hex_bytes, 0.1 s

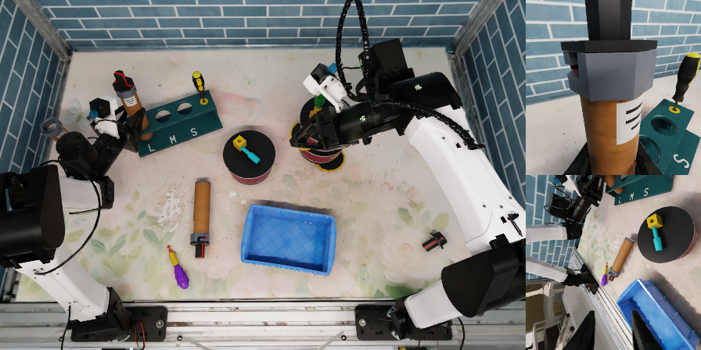R 64 590 303, -80 60 -1, 54 74 40, 33. L -313 731 460, 37 9 92, 93 -2 -37, 37. Camera 845, -1 93 37, 100 1 0

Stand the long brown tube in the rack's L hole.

800800800800800800A727CE8027F97F88007FEB83
